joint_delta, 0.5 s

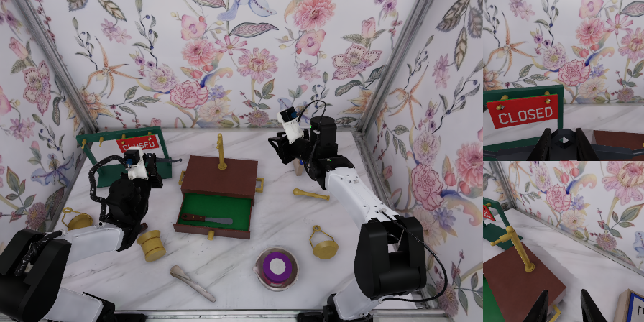R joints 8 90 68 -2 -27 -12, 457 -159 253, 74 57 -36, 61 -79 0, 32. L joints -18 84 29 57 -16 -1, 411 219 221, 100 -3 4, -4 -100 2, 24. Camera -144 -53 865, 64 0 -77, -1 -100 0

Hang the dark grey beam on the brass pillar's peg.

R500500500500500500501 L388552567468385508476
